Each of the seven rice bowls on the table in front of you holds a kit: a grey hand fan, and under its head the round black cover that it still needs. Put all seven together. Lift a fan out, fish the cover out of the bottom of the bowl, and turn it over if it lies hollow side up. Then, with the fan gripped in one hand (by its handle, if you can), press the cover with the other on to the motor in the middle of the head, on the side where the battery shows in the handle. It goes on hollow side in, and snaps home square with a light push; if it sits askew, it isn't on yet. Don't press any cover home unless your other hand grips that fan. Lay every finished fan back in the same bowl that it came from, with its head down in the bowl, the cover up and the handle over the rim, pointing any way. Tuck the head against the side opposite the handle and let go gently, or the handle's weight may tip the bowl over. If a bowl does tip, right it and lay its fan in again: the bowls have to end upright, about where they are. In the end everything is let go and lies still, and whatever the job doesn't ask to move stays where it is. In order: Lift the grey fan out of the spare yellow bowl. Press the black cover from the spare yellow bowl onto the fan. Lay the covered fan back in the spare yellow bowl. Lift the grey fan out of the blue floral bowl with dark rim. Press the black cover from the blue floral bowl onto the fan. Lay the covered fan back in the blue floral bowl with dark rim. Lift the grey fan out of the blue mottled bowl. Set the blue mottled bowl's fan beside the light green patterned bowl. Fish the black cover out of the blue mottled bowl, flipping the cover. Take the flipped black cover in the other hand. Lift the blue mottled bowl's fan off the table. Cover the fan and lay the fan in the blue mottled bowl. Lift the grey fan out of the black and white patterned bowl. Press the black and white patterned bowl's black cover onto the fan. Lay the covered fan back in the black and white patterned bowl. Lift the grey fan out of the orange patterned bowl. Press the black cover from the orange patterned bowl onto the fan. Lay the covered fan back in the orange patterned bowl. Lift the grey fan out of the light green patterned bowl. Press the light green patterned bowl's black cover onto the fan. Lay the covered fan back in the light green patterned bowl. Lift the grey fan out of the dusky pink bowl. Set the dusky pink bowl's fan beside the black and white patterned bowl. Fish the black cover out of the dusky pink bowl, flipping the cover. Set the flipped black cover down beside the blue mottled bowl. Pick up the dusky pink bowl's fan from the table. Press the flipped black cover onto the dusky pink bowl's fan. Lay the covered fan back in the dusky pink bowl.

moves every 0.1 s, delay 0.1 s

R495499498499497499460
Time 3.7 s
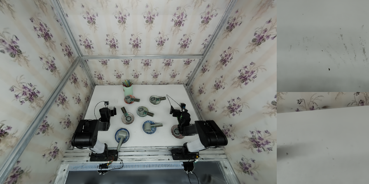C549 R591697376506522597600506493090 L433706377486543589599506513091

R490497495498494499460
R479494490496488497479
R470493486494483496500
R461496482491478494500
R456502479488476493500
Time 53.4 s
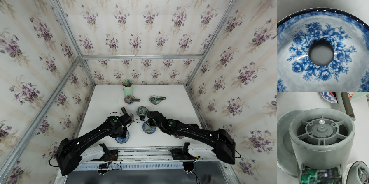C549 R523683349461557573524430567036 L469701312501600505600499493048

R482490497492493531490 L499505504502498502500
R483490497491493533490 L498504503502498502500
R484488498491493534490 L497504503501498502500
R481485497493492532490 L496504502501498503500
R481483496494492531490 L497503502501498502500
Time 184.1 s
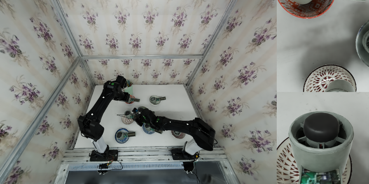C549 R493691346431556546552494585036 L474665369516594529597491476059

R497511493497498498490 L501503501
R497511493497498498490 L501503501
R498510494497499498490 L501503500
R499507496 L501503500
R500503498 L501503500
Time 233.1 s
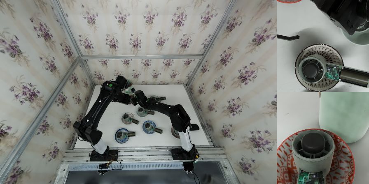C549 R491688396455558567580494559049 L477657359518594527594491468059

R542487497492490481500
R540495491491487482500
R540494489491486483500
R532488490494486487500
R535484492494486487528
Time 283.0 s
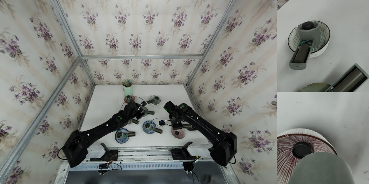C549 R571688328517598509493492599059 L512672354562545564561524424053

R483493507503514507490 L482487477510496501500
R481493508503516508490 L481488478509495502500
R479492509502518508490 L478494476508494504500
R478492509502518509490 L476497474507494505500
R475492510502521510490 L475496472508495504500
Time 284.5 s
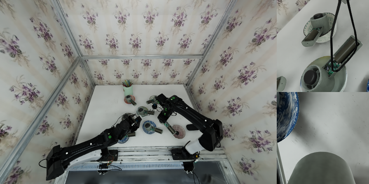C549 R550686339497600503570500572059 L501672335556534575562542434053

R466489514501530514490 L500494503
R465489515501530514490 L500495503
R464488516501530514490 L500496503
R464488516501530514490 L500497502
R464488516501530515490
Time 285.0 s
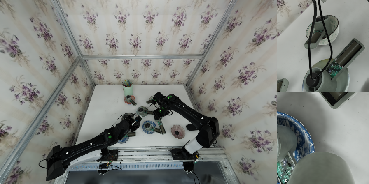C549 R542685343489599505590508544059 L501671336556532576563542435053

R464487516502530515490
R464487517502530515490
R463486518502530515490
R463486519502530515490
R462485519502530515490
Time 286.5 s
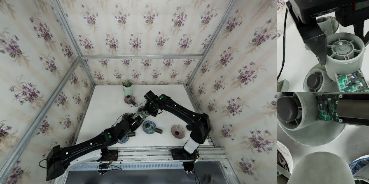C549 R520684351474595519588531464059 L501670336556532576564542435053

R481485513505509508490
R482485512505507508490
R483485511505507508490
R484485511505505507490
R484485510506503507490
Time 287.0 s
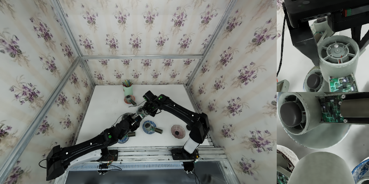C549 R518684352474594520584533456059 L501670336556532576564542435053

R485485510506502506490
R486485509506502506490
R486485509506501506490
R486486509505501506490
R488487508505501505490
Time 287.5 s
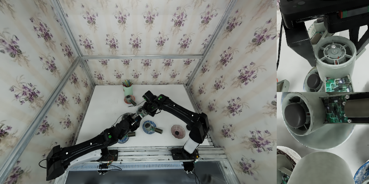C549 R517683353473594522582535455059 L501670336556532576564542435053

R492492506503501504490
R496497503
hold
hold
hold
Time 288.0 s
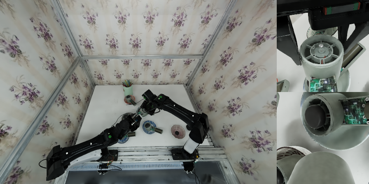C549 R514680355469591526580540456059 L501670336556532576564542435053

hold
L501507504501500498500
L501514508501500497500
L503523514501500495500
L506531516501501495500
L509526515502502495500
L510517513503504494500
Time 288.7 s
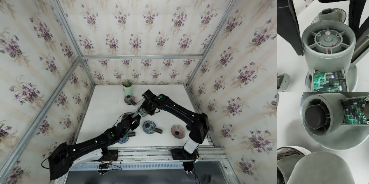C549 R514680355469591526580540456059 L500678342553533578567541438053

L510505509504504493500
L508501506503504494500
L507500500502504495500
L504501497502504497500
L502503496501503498500
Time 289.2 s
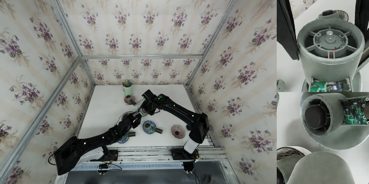C549 R514680355469591526580540456059 L503681346555529579568540438053

L501505496
L501506496
L500506496
L500506496500502500460
L501504497500502500460
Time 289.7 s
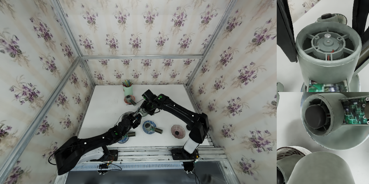C549 R514680355469591526580540456059 L503682346556527578567539437044

L501501499500501500465
L500500500500500500465
L499500500500500500465
hold
hold
R501500499500499499520
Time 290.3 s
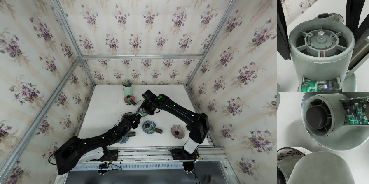C549 R514680355469591526580540455059 L503682345557527577567539437036

R501500499500499499520
R501500499500500499518
R502501500 L501497501
R502502500 L502495501
R502502500 L501495501
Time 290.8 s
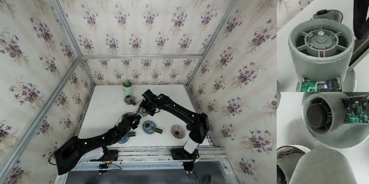C549 R514680355468591526580540456078 L503683345557529577566539436036

R501502500 L502495501
R504495498 L502495501
R506488496 L501495501
R509478494 L501495501
R511468492 L501495501
R512466491 L501495501
R514468490 L501495501
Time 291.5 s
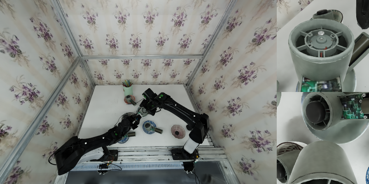C549 R515675354469592525581539455078 L503683345557529577566539436036

R513475492 L492498505499500498490
R511481493 L483500509498499496490
R514490493500499499469 L471504512496499494490
R518495492500498498469 L466510511495501493490
R520498491500497498484 L464518508492503493490
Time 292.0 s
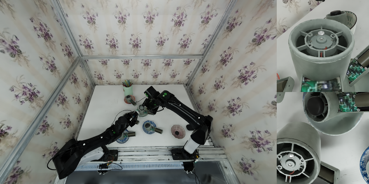C549 R518669351470592524581538456056 L496681350555526579571536439036

R528505487499496497500 L466519507491504492490
R534511484498494495500 L469516505492506491490
R537513481497493495500 L471514504493507490490
R528509485498493496500 L482511500495508492490
R529509483498493496500 L484512500494508492490
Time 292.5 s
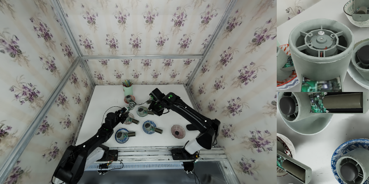C549 R528672347473594522585534459047 L478686358553529580577525441036

R532512482497492496500 L482514501494508491490
R539516479496491494500 L472515505493507490490
R531511482497492496500 L480512503494506492490
R530511481497491496500 L484510502496508492490
R532514480496491495500 L483506505497508492490
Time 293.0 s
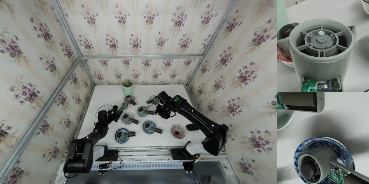C549 R541676341478596517590526466047 L464692362555531578579511440036

R538517477496491494500 L475508510497507491490
R531513481496492495500 L481506507499506493490
R531513480496492495500 L492513502500508495490
R532514480496491495500 L499520498500508496490
R539519477496490494500 L497528499500507496490
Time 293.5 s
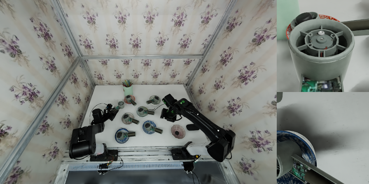C549 R553681336484598512595519474047 L454697367558530576579501439036

R530513481497492495500 L497521499501505497490
R530513480497491495500 L501518498503505498490
R532515480496491494500 L505516498504505499490
R540519477495490493500 L506523497503505499490
R531514481496492494500 L506519495501504499490
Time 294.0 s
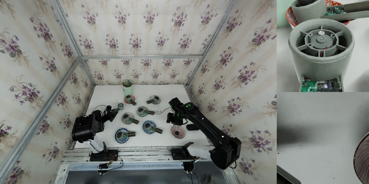C549 R564686330488599508597513481047 L452705368560529574578498438036

R531514480496491494500 L505517495502504500490
R532516479496490493500 L505515496503503500490
R534517479496491493500 L505518496501503499490
R530518481496492493500 L505517496500503499490
R524518484497492495500 L505510496501503499490
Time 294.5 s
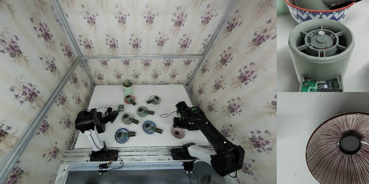C549 R578692324496600503599505489047 L452714369561529574578498437036

R521519486496493495500 L505507496501503499490
R515514491498495497500 L505507494500503499490
R509513496499496498500 L506507493499503499490
R504513499 L506506492498503499490
R503514499 L506506491498503498490
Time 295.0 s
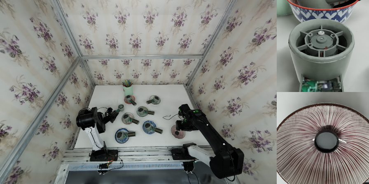C549 R584697321500600500600500496047 L451715371561527575578501437036

R503514499 L506506491497503498490
R503512499 L506507491497503498490
R502512499 L506507491497503498490
R501512499 L505506492497502499490
R501513499 L504504493
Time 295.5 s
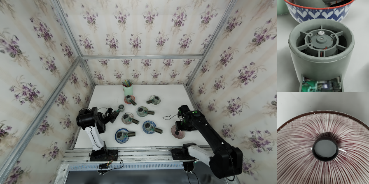C549 R584700322500600501600500497047 L452716370562527574577500436036

R501510498 L502502496
R502508497 L501500498
R502506496
R502506495
R502505495
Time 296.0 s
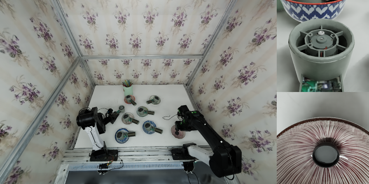C549 R584702322500600502600500497047 L452717369563527573576499435036

R502505495
R502504496
R501502497
hold
hold
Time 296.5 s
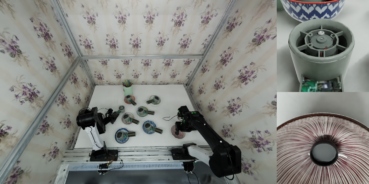C549 R585703321500600500600500496047 L453717368563528573576498435036

hold
hold
hold
R500509503
R501517506
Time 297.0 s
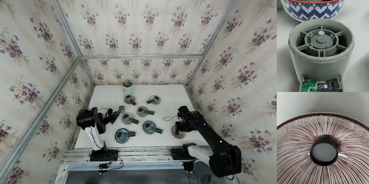C549 R585703321500600500600500496047 L453717368563528573576498435036

R501527506
R500529507
R499524507
R499519509503499500500
R499516509503499500500
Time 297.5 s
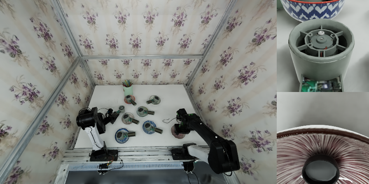C549 R585712320501600497600499496047 L453717368563528573576498435036

R499515507
R499513506
R499511505
R499510505
R499507504
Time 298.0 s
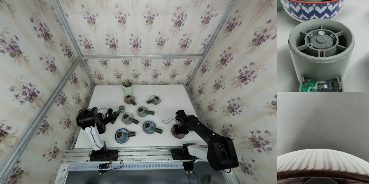C549 R585718322501600499600499496047 L453717368563528573576498435036

R500507503
R500508503
R500508502
R499505502500500500490
R500505500500500500490
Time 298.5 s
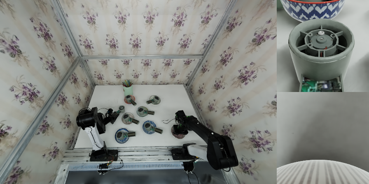C549 R585720322501600500600499496045 L453717368563528573576498435036

R500504500500500500495
R500503500
R500503500
R500503500
R500503499
R500503498
R500503498
R500503498
R500503499
R501503498
R501503498
R500503498
R500503498
R500503498
R500503498
R500503499
R500503499
R501503498499500500462 L500500501500500500515
R501503498499500500462 L500500501500500500515
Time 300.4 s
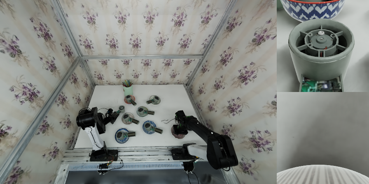C549 R585721323501600501600499496034 L453717368563528573576498435036

R500502499499500500470 L500500501500500500514
R500502498499500500470 L500502500
R500502498499500500470 L500504499
R500502498 L500504499
R500502498 L500504499
R500502498 L501504499
R500493498 L499495497
R500483498 L498487496
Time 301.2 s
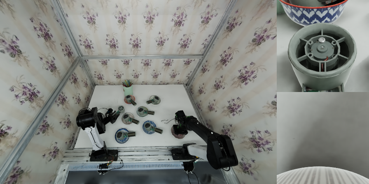C549 R585721323501600501600499496031 L452716369563527573576500435049

R500461499 L497467492499501499500
R500440501 L497455487499503499500
R491433505504502506490 L511453479497510497500
R483439501504504512490 L527460472493517495500
R478460494502505516490 L535473472490521494500
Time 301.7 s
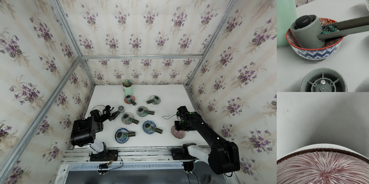C549 R584705326499600506600501496031 L452696367565522573574506433049

R475473495502506518490 L537479473490521494500
R474480498503507519490 L534482475491520494500
R472480504505507520490 L533480476492519495500
R471479507507507521490 L532476477495519495500
R471480509508507520490 L530475478496518496500
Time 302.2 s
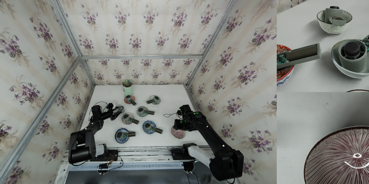C549 R577698325481598509598519490031 L465684360582521554555500417049

R469479511510508521490 L531478477497519496500
R467480511510508522490 L533479477497520496500
R471482509508506520490 L528484480497518496500
R468480511508505522490 L530485479498519496500
R465478513509505524490 L532486477499520495500
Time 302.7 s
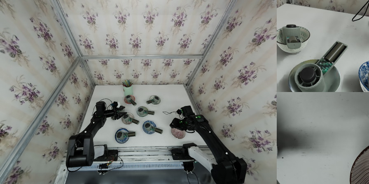C549 R568695328463591521590540484031 L478675352593518532533497406049

R469480511508503521490 L525489482499516496500
R465476512509502523490 L528492481499518496500
R461473514509502526490 L530493482499520496500
R455471515509500529490 L535494481499521495500
R453467517509499532490 L536495480499521495500
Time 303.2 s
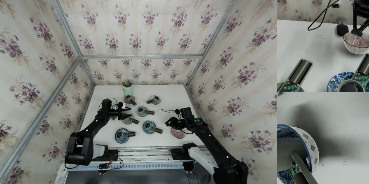C549 R558692331445578529577561482031 L491671345599514509510497401049

R452464518508496533490 L533496486500517496500
R452461518507494533490 L532496493501514496500
R452459517507490533490 L528498501502508497500
R452459516507488532490 L524501507502504498500
R455460514506487531490 L517501510
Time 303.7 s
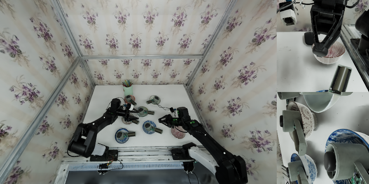C549 R543687336421555529553584486031 L505672339599511488488496401049

R459459512507488529490 L513501512
R468459508509490524490 L508500511502498499500
R472461506509491521490 L505499509
R476464505508491518490 L503499508
R478469504507491516490 L502500507
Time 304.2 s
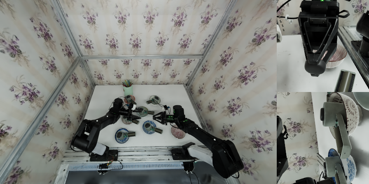C549 R531682340408533522531594489031 L508672341599509487487497401049

R484472502507493513490 L502501506
R486474499507493511490 L502501506
R487475499507494511490 L502501505
R486478499506493510490 L501501503
R487480499505494509490
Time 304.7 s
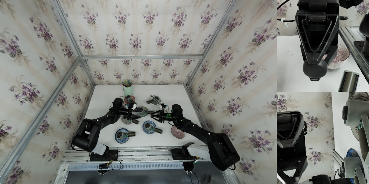C549 R526678342404522518521597492031 L509672342599509488488498401049

R488479498505494509490
R489479498506494509490
R492481497506495507490
R493483497505496505490
R495483496505496504490
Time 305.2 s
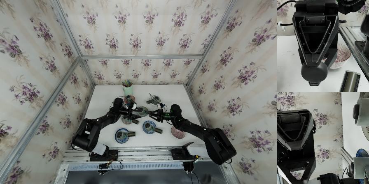C549 R524677343403516516515599492031 L509672342599509489489498401049

R495485496505496504490
R496485496505496504490
R496485497505496503490
R496488497504497503490
R497490498504498502490
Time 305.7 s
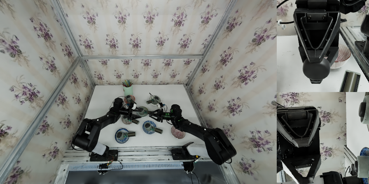C549 R523675342402514515513599494031 L509672342599509489489498401049

R498491500503499502490
R499493501
R500494502
R500496502
R500497501
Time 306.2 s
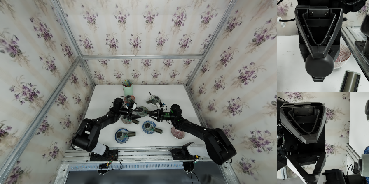C549 R523673341402512513512599496031 L509672342599509489489498401049

hold
hold
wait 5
L506500500500500498500
L512501499499500496500
L519502499499500492500
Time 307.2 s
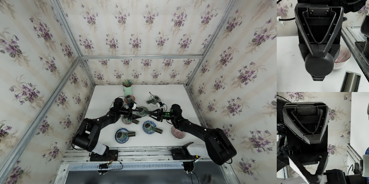C549 R523672341401512513511599497031 L510672342599509488488498401049

L522501499499499490500
L522495500500498489500
L520488501502498489500
L516485501503497490500
L512487502503497492500
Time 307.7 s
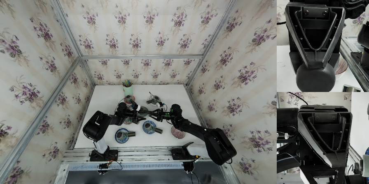C549 R523672341401512513511599497031 L519676340599500485485494401049

L510489503503497494500
L509490503502497496500
L509492504502497496500
L510493504501497497500
L510495504501497497500
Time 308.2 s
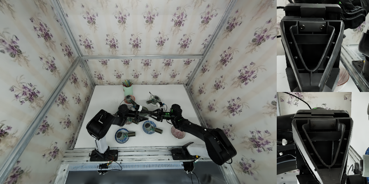C549 R523672341401512513511599497031 L523674340599495485485497401049

L507495505501497498500
L504495505501497498500
L502495506501497498500
L501496505501497498500
L501496505501497499500
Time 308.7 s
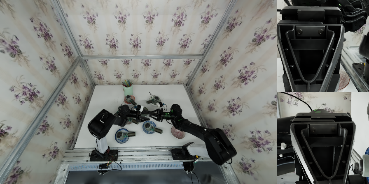C549 R523673341401512513511599497031 L525674339599494485484497401049

L501496504
L501496504
L500497503
L500497501
hold
